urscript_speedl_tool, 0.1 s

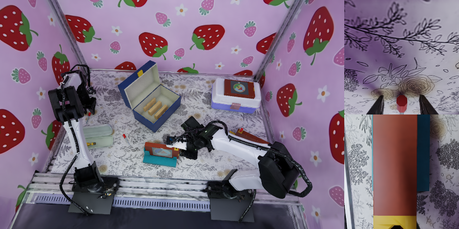R 57 830 340, -41 91 5, 13 1 99, 18. L -467 895 611, -1 98 -21, 100 0 -8, 42. Camera 911, 1 83 56, 100 -1 0

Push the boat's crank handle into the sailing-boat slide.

speedl(in_tool([0.000, 0.000, 0.000, 0.00, 0.00, 0.00]), a=5) # right
rq_move(154) # right
speedl(in_tool([0.000, 0.000, 0.000, 0.00, 0.00, 0.00]), a=5) # left
rq_move(255) # left
